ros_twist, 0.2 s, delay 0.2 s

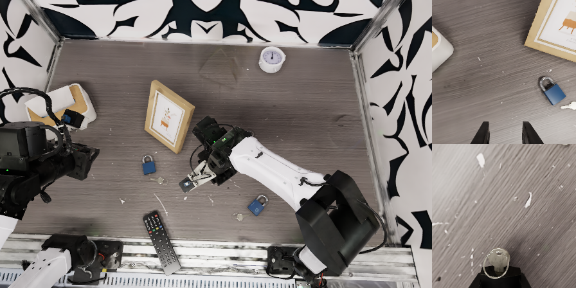R 239 -35 44, -4 23 -97, 78 61 11, 31. L 253 276 167, 55 -14 -82, -27 -96 -2, 32. Camera 66 -47 777, 34 0 -94, 3 -100 1

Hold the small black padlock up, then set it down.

right_twist: {linear: {x: 0.009, y: -0.021, z: -0.023}, angular: {x: -0.02, y: 0.01, z: 0.00}}
right_gripper: {position: 0.000}
left_twist: {linear: {x: 0.004, y: -0.005, z: 0.004}, angular: {x: -0.03, y: -0.02, z: 0.03}}
left_gripper: {position: 0.032}
